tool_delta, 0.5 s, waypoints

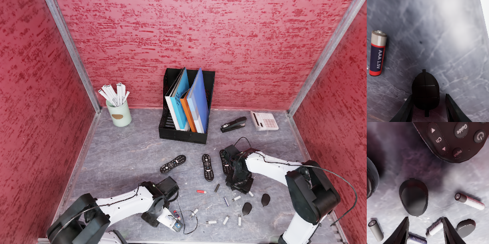R 248 885 358, 4 100 -7, 87 -7 -49, 47. L -93 897 245, 1 100 0, -53 0 -85, 46. Camera 910, 1 76 65, 100 -1 0

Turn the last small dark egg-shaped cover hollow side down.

R508487485508504500501 L499498502499500500455
